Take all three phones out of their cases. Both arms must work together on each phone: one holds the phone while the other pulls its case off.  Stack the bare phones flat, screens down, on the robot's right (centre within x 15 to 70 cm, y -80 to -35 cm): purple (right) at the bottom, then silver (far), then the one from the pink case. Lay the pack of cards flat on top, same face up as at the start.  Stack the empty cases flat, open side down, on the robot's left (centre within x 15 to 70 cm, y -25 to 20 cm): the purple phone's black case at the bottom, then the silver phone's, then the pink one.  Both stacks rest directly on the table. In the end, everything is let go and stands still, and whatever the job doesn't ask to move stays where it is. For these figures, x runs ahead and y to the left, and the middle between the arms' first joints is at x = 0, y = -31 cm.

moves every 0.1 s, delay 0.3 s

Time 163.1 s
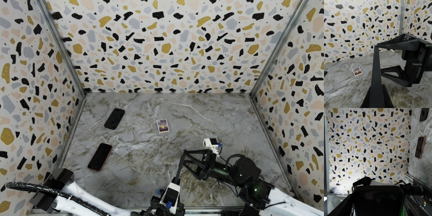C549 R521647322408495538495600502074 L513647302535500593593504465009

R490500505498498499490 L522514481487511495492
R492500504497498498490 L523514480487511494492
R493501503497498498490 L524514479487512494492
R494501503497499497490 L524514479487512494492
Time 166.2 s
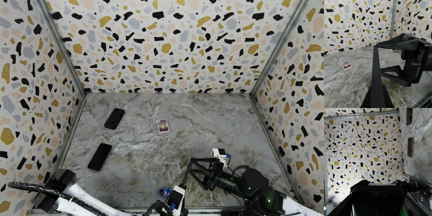C549 R528652316411502546498600492074 L519650297545509589589497455009

R500496499 L496498503
R500496499 L496498503
R500496499 L496498503
R500496499 L497498503
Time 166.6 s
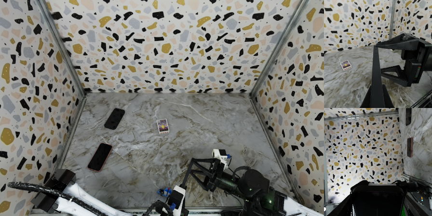C549 R528652316412502547498600491074 L519650297545509589589497455009

R500496499 L497498503
R500496500 L497498503
R500496500 L497499503
R500497500 L497499503
R500497500 L497499503
R500497500 L497499502
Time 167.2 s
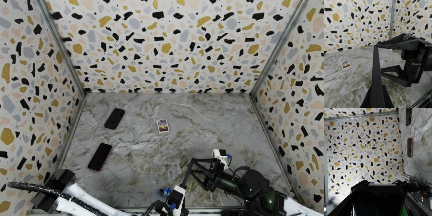C549 R528652316412502547497600491074 L519650297545509589589497455009

R500497500 L498499501
R500497500 L498499501
R500497500 L498499501
R500497499 L498499501
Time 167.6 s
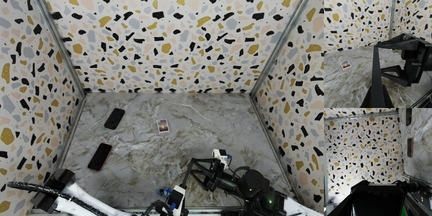C549 R528652316412502547497600491074 L519650297545509589589497455009

R500497499 L498499501
R500497499 L498500501
R500497500 L498499501
R500497499 L498499501
R500497499
R500497499
R500497499500500501518
R500497499500499501518
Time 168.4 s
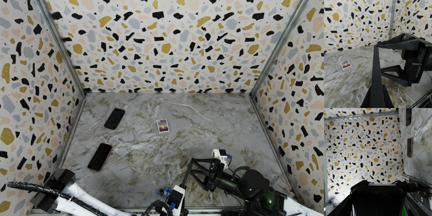C549 R528652316412502547498600492074 L519650297545509589589497455009

R500498499499500501514
R500503501497500499500 L499498501503499502492
R500504500497500499500 L499499501503499502492
R500504501497501499500 L499499501503499502492
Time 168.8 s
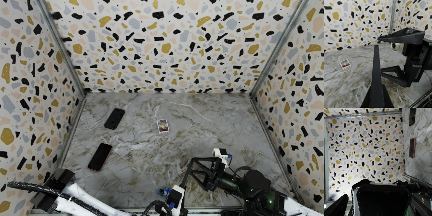C549 R528650316411499547497600495090 L519650297545510589589495455009

R500504500497500499500
R500505501497501499500
R500505501497501499500
R500505501
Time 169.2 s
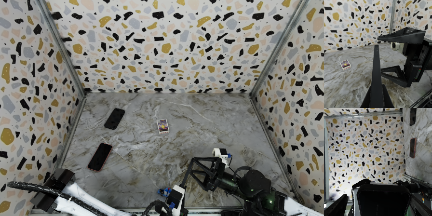C549 R528650316411499546496600495090 L519650297545509589589496455009

R500505501
R500505501
R500504501
R500504501
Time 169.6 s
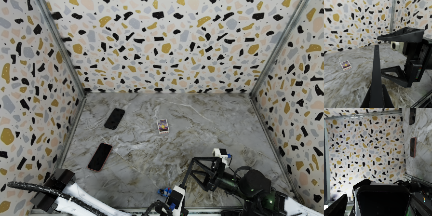C549 R528650316411499547495600493090 L519650297545509589589497455009

R500504501
R500504501
R500504501
R500504500
R500504500
R500503501
R500503501
R500503501
R506503498
R512503495
R516502492 L499500501503500506492
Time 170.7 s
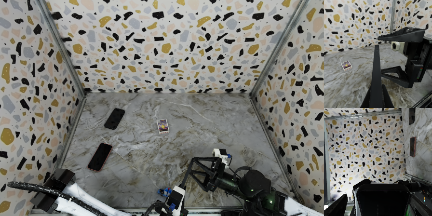C549 R528650315411499546496600493090 L518650297545508589589498455009

R518503491 L497500502506501513492
R509506493 L495501503509501519492
R501510496499500496500 L494501503511502522492
R495510497499500497500 L493501504511502523492
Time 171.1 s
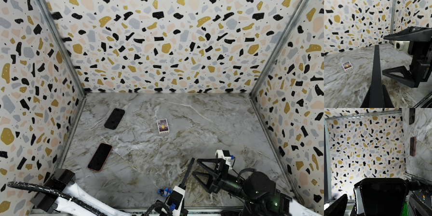C549 R531649314411498546494600493090 L518650297545508589589501455009

R494508499 L493500504511502523492
R494507500 L495498504511501522492
R494505500 L494499504511501522492
R494503500 L493500505512501523492
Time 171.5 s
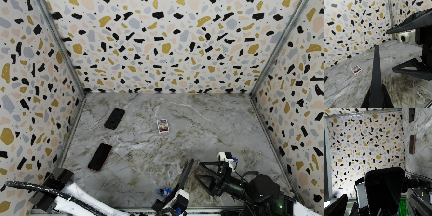C549 R532650311411499545496600493090 L516652298545508589585526455009

R494502501 L493500505512501523492
R494503502502502501500 L493499505512501523492
R494503501 L495497505511501521492
R494504500 L495498505511501521492
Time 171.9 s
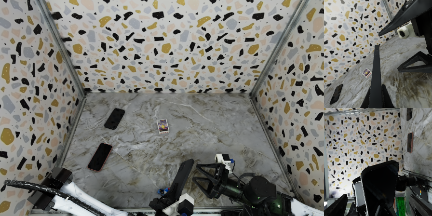C549 R530651310410501544498600492090 L515653299544508589575550458009

R493506499 L495498505511501521492
R493507500 L496497504511501521492
R493508500 L496497503510502520492
R494509500 L496498504510502520492
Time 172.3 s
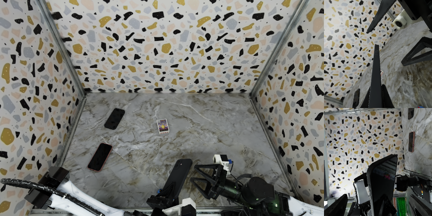C549 R528651309410500544497600492090 L512654300544507589559572465009

R494509501 L496498504510502520492
R494510501 L497498504510501520492
R494511500 L498497503510501520492
R494512499 L497498503510502519492
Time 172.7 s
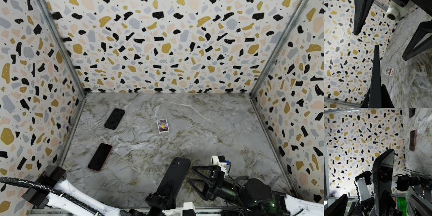C549 R525650307410500543496600493090 L510654301544507589539588474009

R494511499 L496498503509502520492
R494511500502502499500 L496497504509502519492
R494511500 L498496503509502519492
R497511501 L500497502506502513492
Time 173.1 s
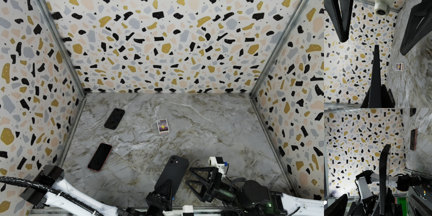C549 R523651306410500544496600493090 L508655302544506590516598486009

R499510501 L502497501503501506492
R501510502 L504496500
R501510502 L504497500498501497492
R501511502 L503497500497501496492
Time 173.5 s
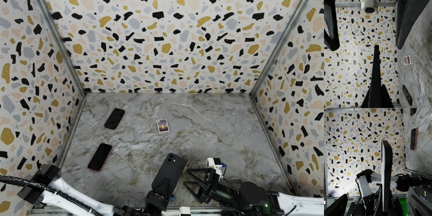C549 R521651306410499544496600493090 L506655303544506590495600496009

R501512501 L503498500497501495492
R501510501 L503498499497501495492
R500504501 L503498499497501496492
L502499499498501497492
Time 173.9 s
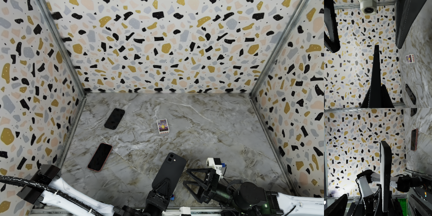C549 R521652306410499545496600494090 L507655303543505590492600498009

L502500499498501498492
L502500499
L502500499
L502500499
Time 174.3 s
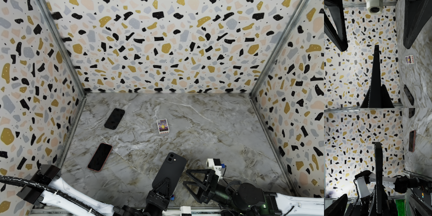C549 R521653306411500545497600495090 L507654303543505590495600497009

hold
hold
hold
L501498500
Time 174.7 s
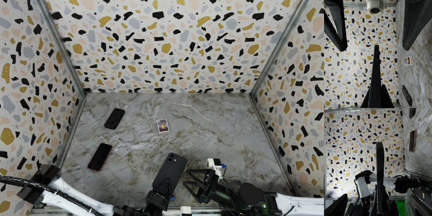C549 R521653306411499545496600495090 L507655303544505590497600495009

L501498500
L501498500
L501498500
hold
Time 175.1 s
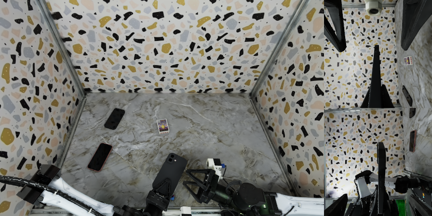C549 R521653306411499545496600495090 L507655303544506589496600495009

hold
hold
R500501500500500500460
R500501500500500500460
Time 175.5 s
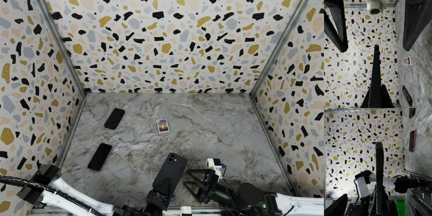C549 R521653306411499545497600495090 L507654303544506589497600495009

R500501500500500500460
R500499500500500500470
R500499500500500501479
R500499500500500501494
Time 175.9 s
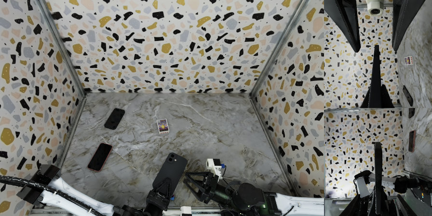C549 R521654306411500545497600495047 L507654303544506590496600496009

hold
hold
hold
hold
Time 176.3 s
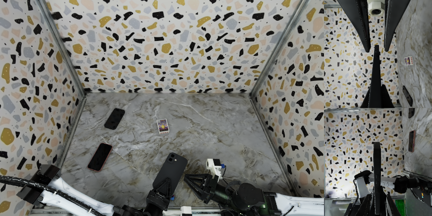C549 R521654306411500545497600495023 L507654303544506589497600495009

hold
hold
hold
R499500501498499496500
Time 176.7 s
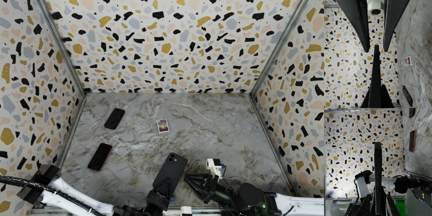C549 R521654306411499545496600495023 L507654303544506589497600495009

R497500502497499493500
R495500502495499490500
R494495502494499489500
R494494502494498489500
R495496502493498488500
R496499502493498488500
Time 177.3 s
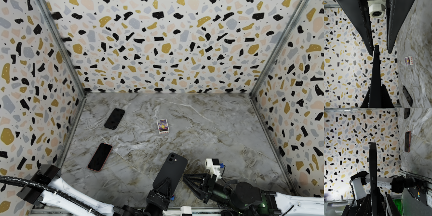C549 R520655307411506545503600493023 L507654303544506589497600495009

R496499501493498487500
R499499500494498491500
R501499499496499494500
R503500499497499497500
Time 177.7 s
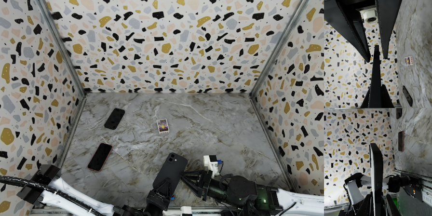C549 R518654308412518544514598488023 L507654303544506589497600495009

R503496499
R503495499
R503495500
R502495500
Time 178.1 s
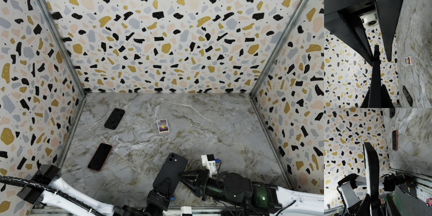C549 R517655308413525542520597485023 L507654303544506589496600495009

R502496500
R501495500
R500495500
R499496501
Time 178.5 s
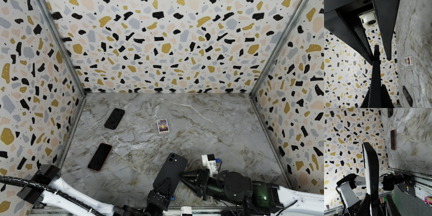C549 R517656308413527541522596483023 L508654303544506589496600495009

R499497501
R499498501
R499498500
hold
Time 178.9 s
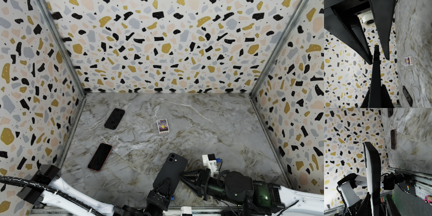C549 R517655308413527541522596483023 L508654303544506589496600495009

hold
hold
hold
hold
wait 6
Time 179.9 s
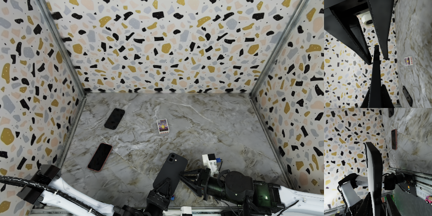C549 R517654308413526541521596483023 L508654303544506589496600495009

R500500501501502500500
R500500501501503499500
R501499502501505499500
R501498502501506499500
R501500502501505499500
R502502503500504499500
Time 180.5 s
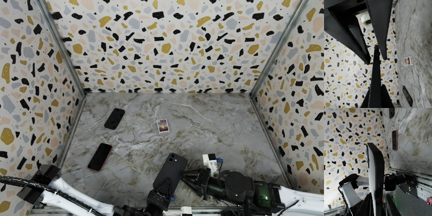C549 R517654308413525543520597484023 L508654303544506589496600495009

R502503503
R502503502
R502502501
R502502500
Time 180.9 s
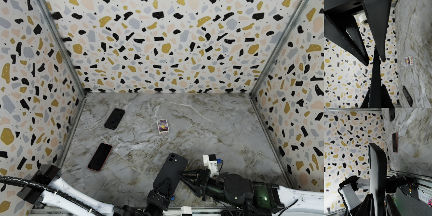C549 R517653308415526546520597484023 L508654303544506589496600495009

R501502500
R501502499
R501502499
R501502499
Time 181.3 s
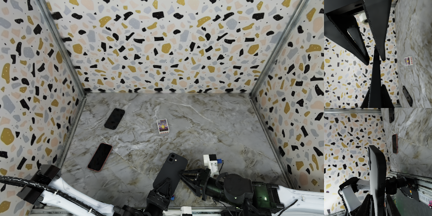C549 R517653309416526547520597483023 L508654303544506589496600495009

R501502499
R501502500
hold
hold
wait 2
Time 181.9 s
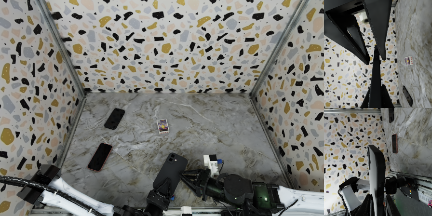C549 R517654308416526547520596483023 L507654303544506589496600495009

hold
R500501500500499500478
R500501499500499500478
R499500499500499500491
R499500499500499500492
